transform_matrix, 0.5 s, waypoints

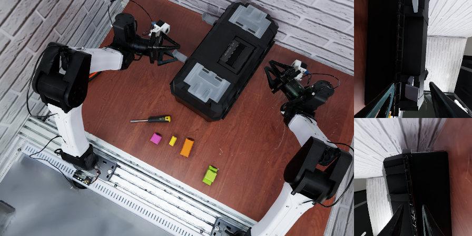R 604 -151 100, 46 89 -4, -14 3 -99, 35. L 476 177 144, 27 -96 -5, 6 -4 100, 65. Camera 143 3 754, 20 10 -97, 44 -90 -1
right matrix: 0.879 -0.142 0.456 0.604 -0.457 0.028 0.889 -0.151 -0.140 -0.989 -0.040 0.100; gripper: 0.035
left matrix: 0.961 0.060 0.269 0.476 0.272 -0.038 -0.962 0.177 -0.047 0.997 -0.053 0.144; gripper: 0.065

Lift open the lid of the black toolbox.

right matrix: 0.693 -0.031 0.720 0.579 -0.720 -0.001 0.694 -0.220 -0.021 -1.000 -0.023 0.123; gripper: 0.036
left matrix: 0.956 0.043 0.291 0.480 0.292 -0.046 -0.955 0.175 -0.027 0.998 -0.057 0.191
